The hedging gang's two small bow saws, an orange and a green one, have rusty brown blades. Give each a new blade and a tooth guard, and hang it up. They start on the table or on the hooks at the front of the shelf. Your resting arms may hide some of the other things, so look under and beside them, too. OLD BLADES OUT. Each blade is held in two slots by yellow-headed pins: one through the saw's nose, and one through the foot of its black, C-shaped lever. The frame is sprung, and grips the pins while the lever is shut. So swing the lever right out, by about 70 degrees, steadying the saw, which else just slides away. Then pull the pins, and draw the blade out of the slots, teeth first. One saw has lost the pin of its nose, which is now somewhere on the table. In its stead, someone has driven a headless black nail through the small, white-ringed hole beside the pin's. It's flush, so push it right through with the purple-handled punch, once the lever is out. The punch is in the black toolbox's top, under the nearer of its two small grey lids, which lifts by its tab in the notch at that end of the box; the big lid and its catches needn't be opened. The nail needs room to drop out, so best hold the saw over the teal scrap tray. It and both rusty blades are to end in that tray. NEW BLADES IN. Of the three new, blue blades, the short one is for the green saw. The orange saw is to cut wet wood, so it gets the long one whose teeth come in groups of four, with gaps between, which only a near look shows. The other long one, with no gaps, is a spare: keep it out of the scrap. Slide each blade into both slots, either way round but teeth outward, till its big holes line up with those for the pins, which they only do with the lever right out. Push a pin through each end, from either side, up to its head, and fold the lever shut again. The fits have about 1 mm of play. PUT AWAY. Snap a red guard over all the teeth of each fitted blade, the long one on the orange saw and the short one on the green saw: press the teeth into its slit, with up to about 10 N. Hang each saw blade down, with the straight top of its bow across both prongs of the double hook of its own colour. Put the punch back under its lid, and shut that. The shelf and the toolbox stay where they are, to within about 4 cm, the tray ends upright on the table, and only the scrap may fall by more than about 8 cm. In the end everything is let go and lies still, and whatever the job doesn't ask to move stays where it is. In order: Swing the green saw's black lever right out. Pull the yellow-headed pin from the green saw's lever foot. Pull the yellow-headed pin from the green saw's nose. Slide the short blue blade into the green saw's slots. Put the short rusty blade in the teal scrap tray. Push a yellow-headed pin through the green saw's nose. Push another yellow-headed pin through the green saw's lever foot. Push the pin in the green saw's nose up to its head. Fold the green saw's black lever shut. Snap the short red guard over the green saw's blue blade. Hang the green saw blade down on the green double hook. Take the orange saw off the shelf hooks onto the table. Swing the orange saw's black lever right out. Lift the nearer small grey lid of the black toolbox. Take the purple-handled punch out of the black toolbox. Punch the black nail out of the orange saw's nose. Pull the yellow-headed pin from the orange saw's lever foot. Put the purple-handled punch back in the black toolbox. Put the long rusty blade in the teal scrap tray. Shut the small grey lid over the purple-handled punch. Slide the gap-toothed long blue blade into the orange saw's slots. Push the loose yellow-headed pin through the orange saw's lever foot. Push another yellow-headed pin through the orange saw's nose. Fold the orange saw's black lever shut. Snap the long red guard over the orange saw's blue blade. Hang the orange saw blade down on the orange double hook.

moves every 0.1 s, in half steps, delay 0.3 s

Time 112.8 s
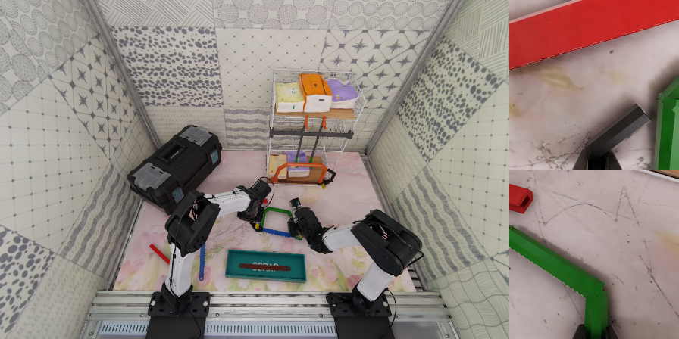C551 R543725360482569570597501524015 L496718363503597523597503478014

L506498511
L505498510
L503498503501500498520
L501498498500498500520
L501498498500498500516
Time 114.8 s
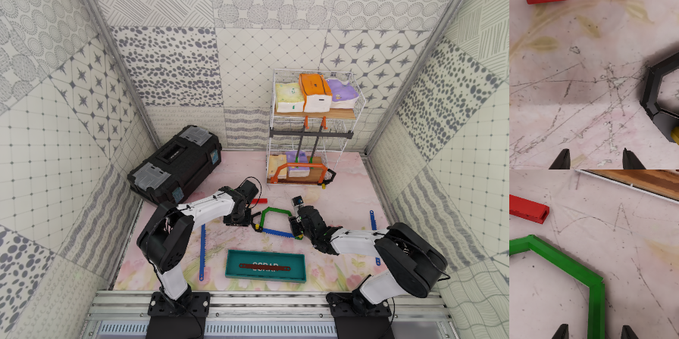C551 R544715356481568570597501525039 L481707351498598518600502498040

R499486507 L429484439492466493500
R498484509503504503500 L429484442492468493500
R498484509 L425486443491468495500
R498486506 L425486446490470494500
R499492504 L425488449490472494500
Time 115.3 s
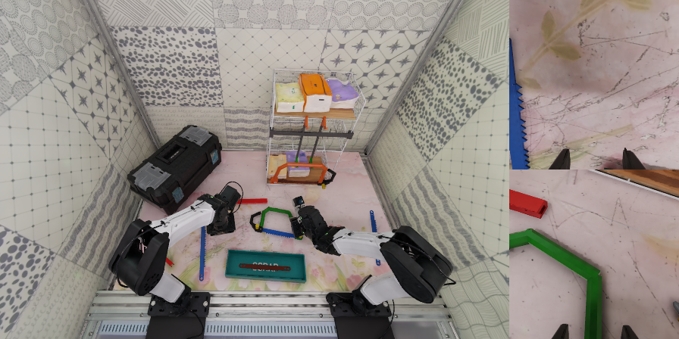C551 R545715355482570569597500525039 L465705341496599516598500522040

R499494502 L424490448490472494500
L425490449490474494500
L424490450490476494500
L425490452490478494500
L428490452490480494500
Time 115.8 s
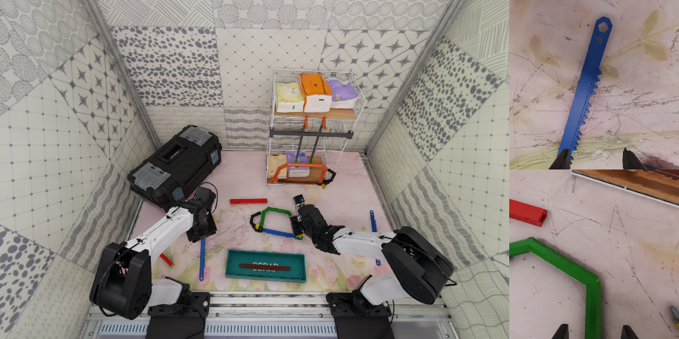C551 R544713356483569570597501523039 L448703335494599512589499546040

L431490451490482494500
L433490453491482492500
L434490454491484492500
L436488458492484491500
L441488465494486492500
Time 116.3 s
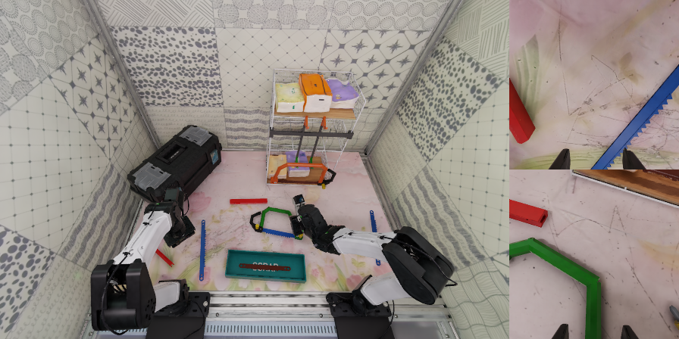C551 R544713356483569570597501523039 L430701329493600506575501566040

L447486473495488493500
L456486481498490493500
L466486484498494493500
L481488489500498494500
L495498493
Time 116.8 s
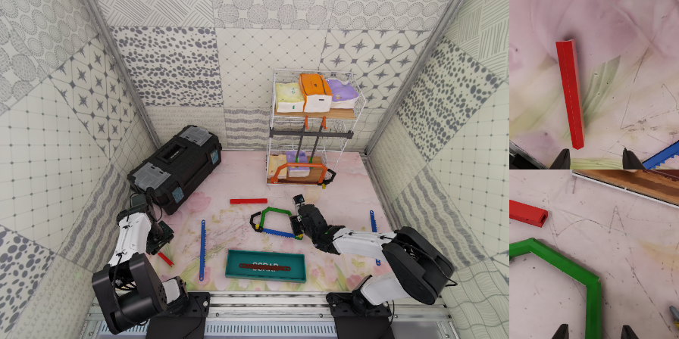C551 R544713356483569570597501523039 L413701322495600500560503580040

L505506497501506496500
L507512498501506496500
L508516499501504496500
L508518497501504496500
L510518498504504495500
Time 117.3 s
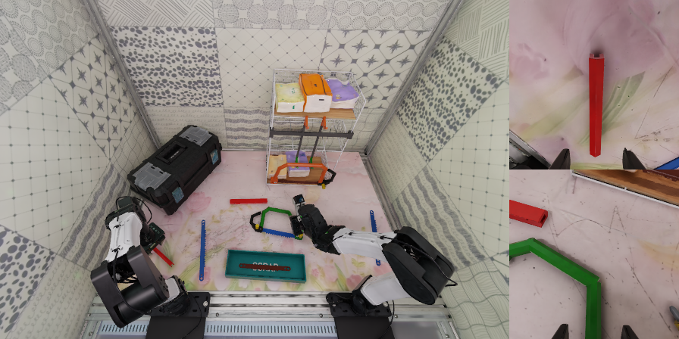C551 R544713356483569570597501523039 L408701320495600498556504583040

L510518498504504495500
L510514498504504495500
L511510499503504497500
L513504500503504497500
L513502500503504497500
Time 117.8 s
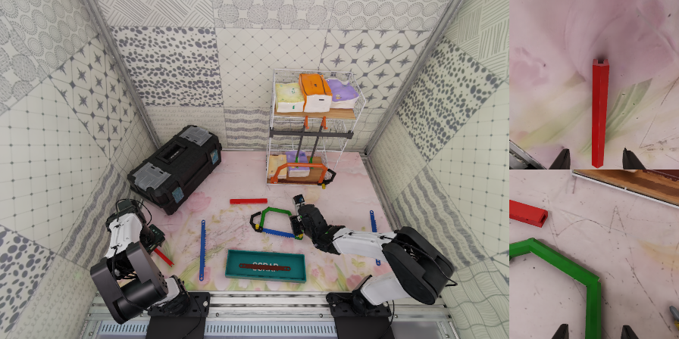C551 R544713356483569570597501523039 L407704320496600497555505583040

L514502499501504496500
L515502497502504494500
L514500499501504496500
L511498499
L507496501
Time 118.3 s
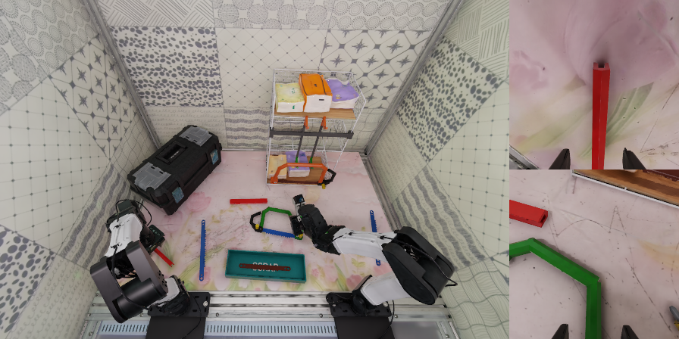C551 R544713356483569570597501523039 L407705320496600498555504583040

L504496498
L504498498
L503498497
hold
hold
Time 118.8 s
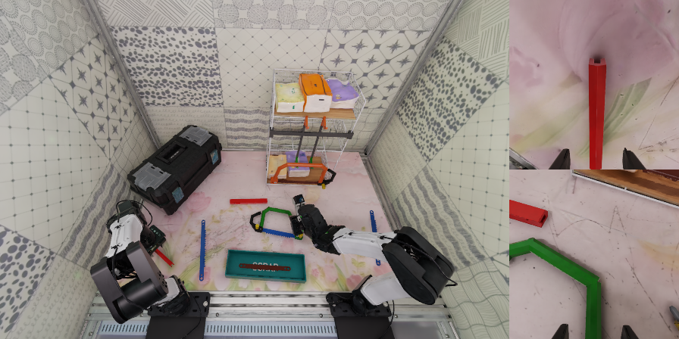C551 R544713356483569570597501523039 L408705320497600499556503583040

hold
hold
hold
hold
L502512501
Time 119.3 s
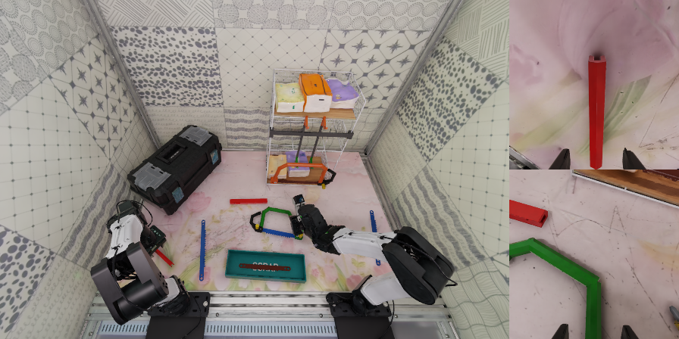C551 R544713356483569570597501523039 L408705320497600498556503583040

L503526500
L502538501
L498538506
L494530510
L492528512
L492524512
L494524510
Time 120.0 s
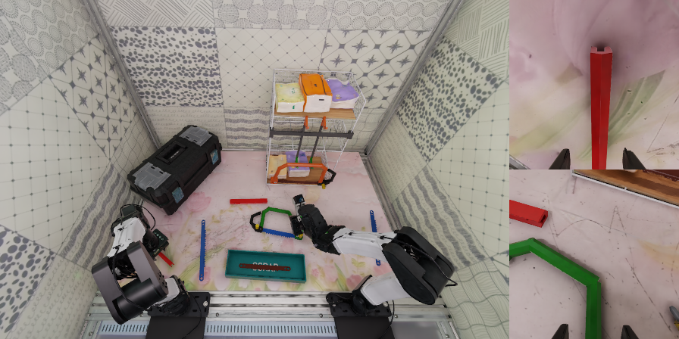C551 R544713356483569570597501523039 L410710318498600497557504582040

L494524510
L494524510
L495526509
L495520509
L495514509
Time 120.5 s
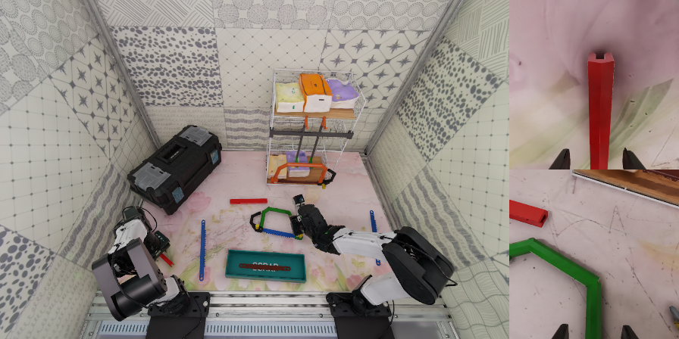C551 R544713356483569570597501523039 L409714318498600498557503582040

L495508509
L495506509
L496506505
L497504503
hold
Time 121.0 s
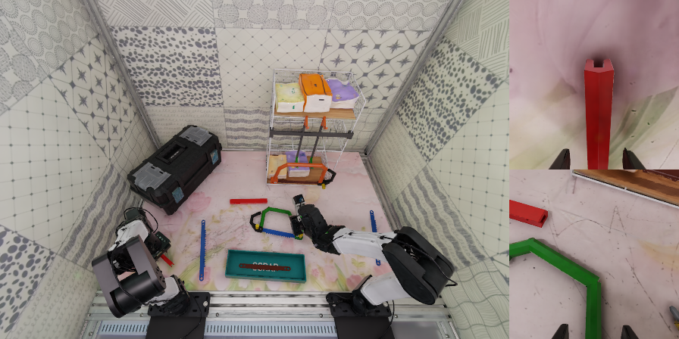C551 R544713356483569570597501523039 L409716318497600498557503582040

hold
hold
hold
R526494494 L501500498500500500460
R554486486 L501500498500500500460
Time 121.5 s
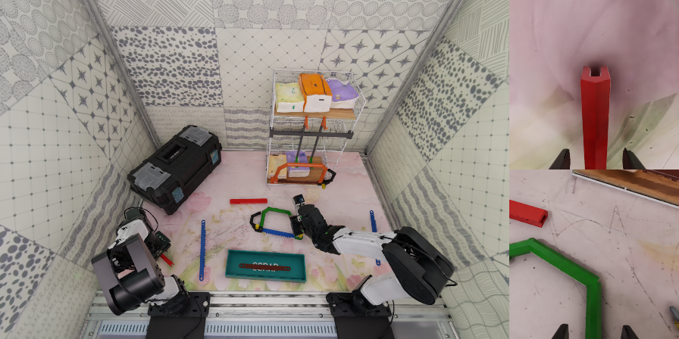C551 R544713356483569570597501523039 L409717319497600499557503582040

R579482476 L501500498500500500482
R595492466497500495500 L501500498500500500488
R592506458491496492500 L501500498500500500488
R564520463489494491500 L501500498500500500488
R562524461487492491500
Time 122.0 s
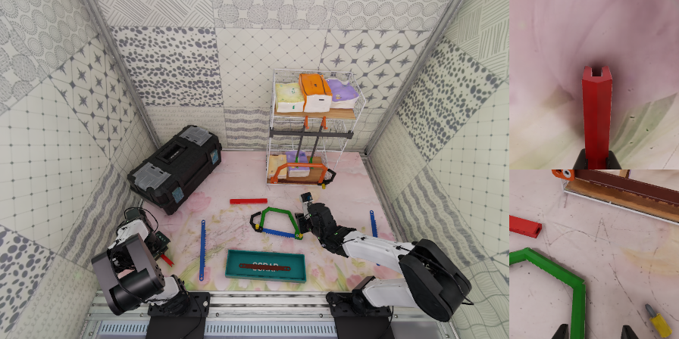C551 R551706356481565574598503522039 L409717319497600499557503582014

R568524458485492490500
R583518453485492493500
R562520458487492494500
R526534464485490495500
R499546467483488496500
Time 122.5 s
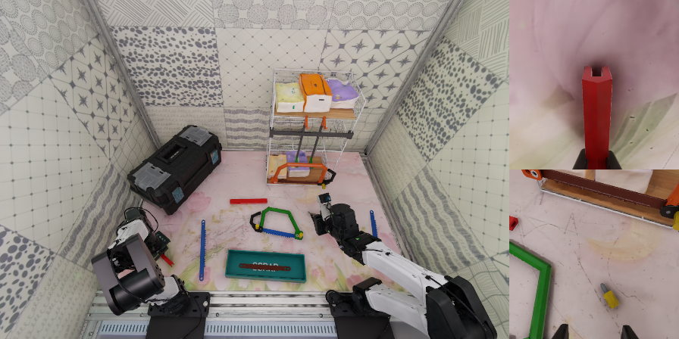C551 R566701353484564575598502520039 L409717319497600499557503582014

R495546472483490496500 L501482498
R497538479487494497500 L500466500
R499534483489496498500 L507444501500504500490
R500532484490496499500 L512426508503508503490
R499528486491496498500 L529432515506522508490
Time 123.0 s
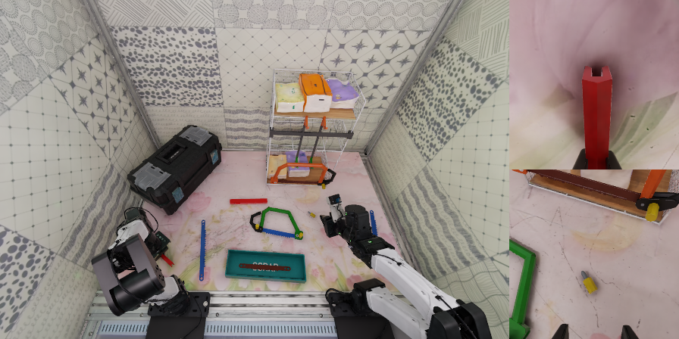C551 R572700351484565574598500521039 L409717319497600499557503582014

R501518490494498498500 L546450511505532512490
R503506497 L560466507504540514490
L560478504501542517490
L557484501503540518490
L554484504504540520490
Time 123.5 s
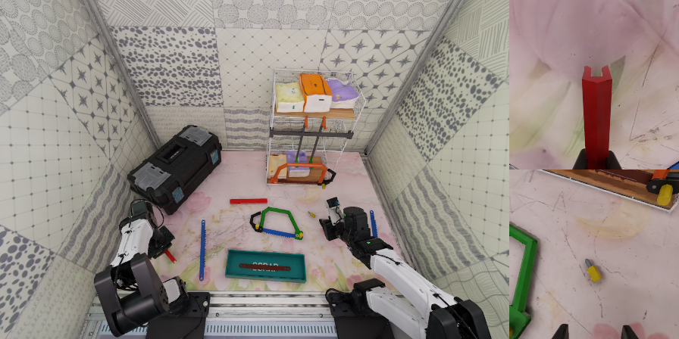C551 R572704348483568571597500523039 L416707322494600504568501573014

L553482506506538521490
L552480510507538522490
L552482510507538522490
L551480512509536523490
L549480513512536523490
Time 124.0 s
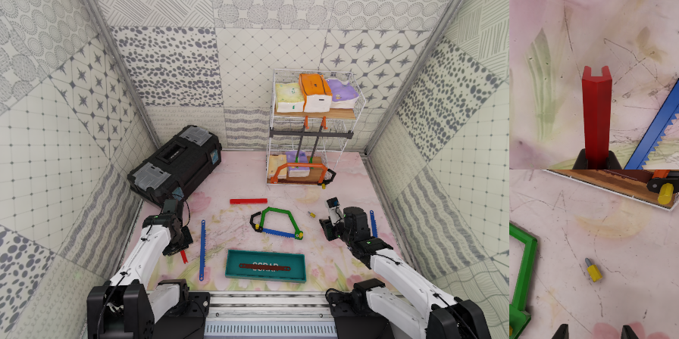C551 R572704348483569571597500523039 L429704323488599510587506549014

L550476519512536523490
L550474525513536522490
L553472530514538523490
L558470534517540520490
L559470535517540520490
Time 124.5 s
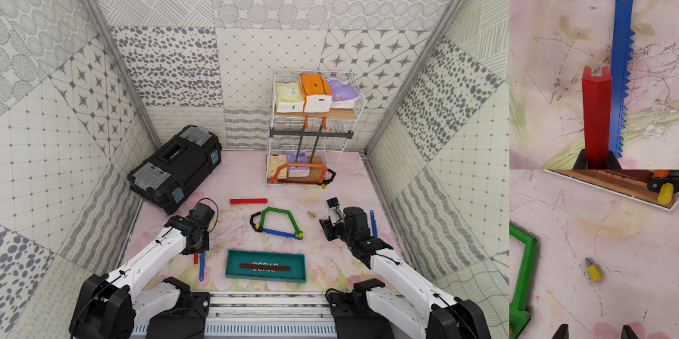C551 R572704348483569571597500523039 L445702324481596519598516516014

L562470538518540518490
L565472540520542517490
L570474542520544517490
L571474543520546517490
L574476543520548517490
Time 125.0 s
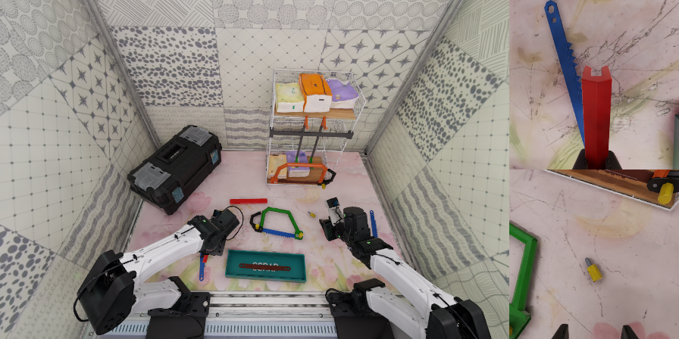C551 R572704348483569571597500523039 L456701326478594527596526489014

L577478542521548515490
L578480541521550515490
L581480541521550515490
L584482540521550515490
L587482543521552515490
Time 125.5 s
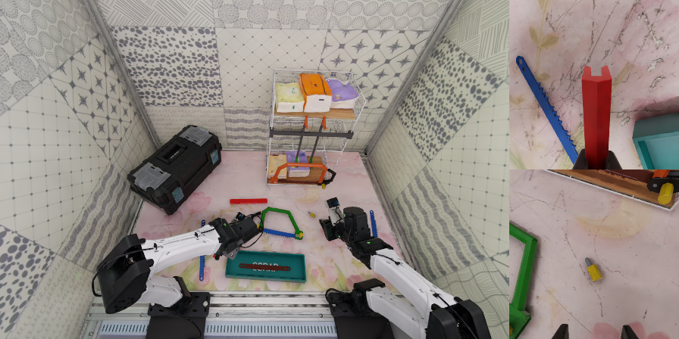C551 R572704348483569571597500523039 L471700329479589540584538460014

L588484542520552514490
L588484542520552514490
L591484541520552514490
L592484540520554514490
L594484538520554514490
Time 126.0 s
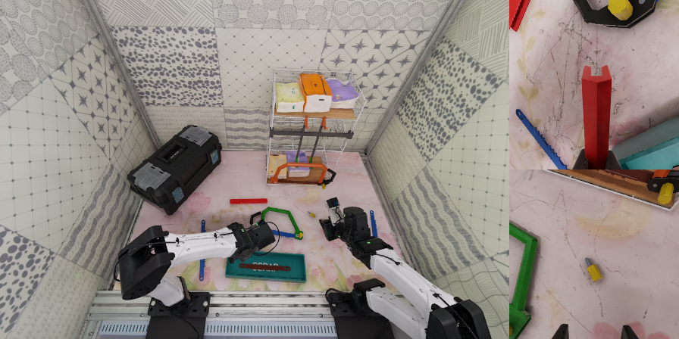C551 R572704348483569571597500523039 L485701332485585550563548438014

L595484537520554514490
L598484537520554514490
L601484536520554514490
L601484536519554511490
L599484535519554511490
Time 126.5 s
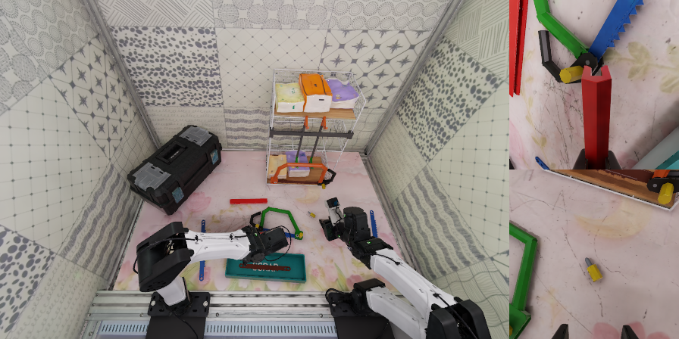C551 R572704348483569571597500523039 L500703335494582558534556424014

L576482531518538507490
L573482529516536506490
L572482527515534505490
L572482527515534505490
L561482524513526500490
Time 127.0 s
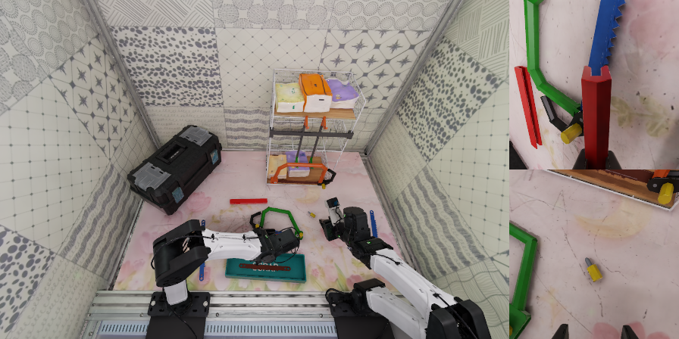C551 R572704348483569571597500523039 L513704337505579561505561421014

L552490519511518499490
L544496517508514497490
L541502517507510495490
L538502517507508495490
L537504516507508495490
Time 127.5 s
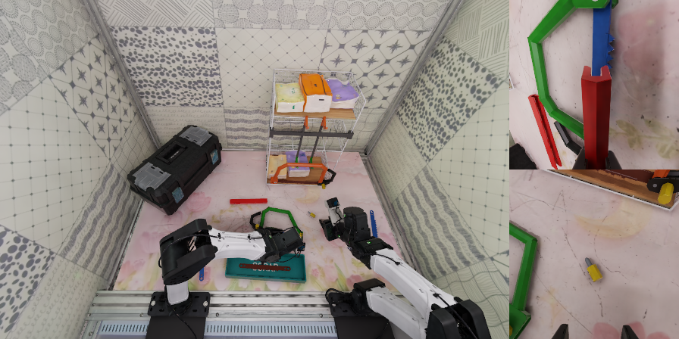C551 R572704348483569571597500523039 L519704339510577563490564424014

L535506514505508494490
L534504513505506494490
L529500512505504494490
L525498511505504494490
L523496510505504494490
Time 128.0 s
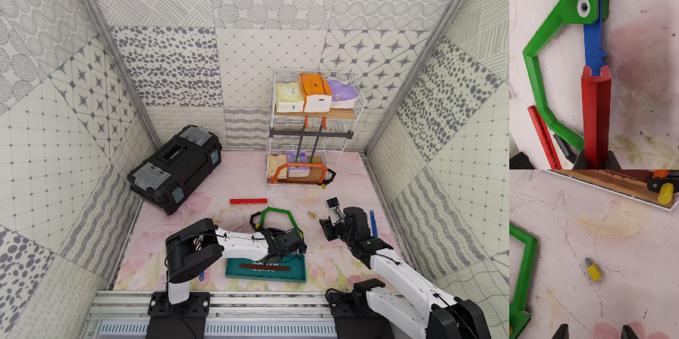C551 R572704348483569571597500523039 L522707339511576563485565425014

L521494510504502495490
L519496508504502495490
L518496507
L518496507
L515494507
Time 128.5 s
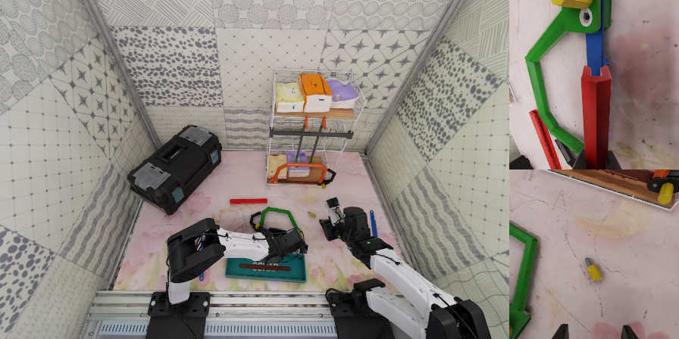C551 R572704348483569571597500523040 L523708340513576564485565426014

L513492506
L509490505
L507492504
L502496501
hold
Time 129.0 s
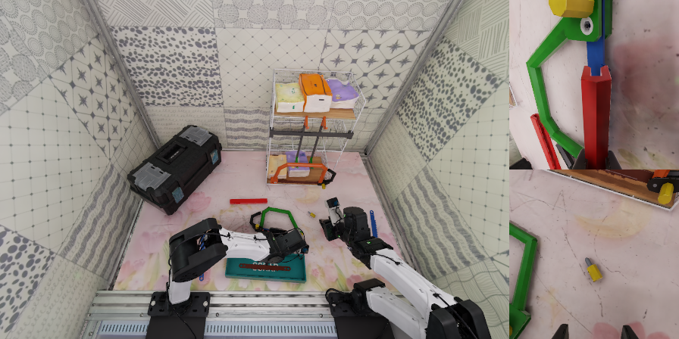C551 R572704348483569571597500523040 L525708340515575564485566426014

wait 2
L499512502500496500490
L498520499500492500490
L498522499500490500490
L498522499500492500490
L499516502501494498490
L499516504503494497490
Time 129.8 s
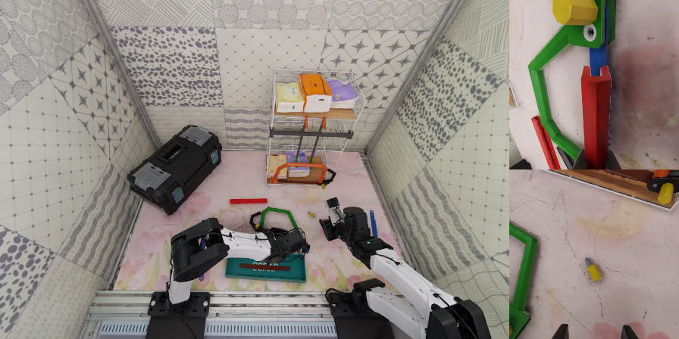C551 R572704348483569571597500523040 L526709340514575565486566426014

L500518503503494497490
L497522500
L496524499
L493520499
L490516499
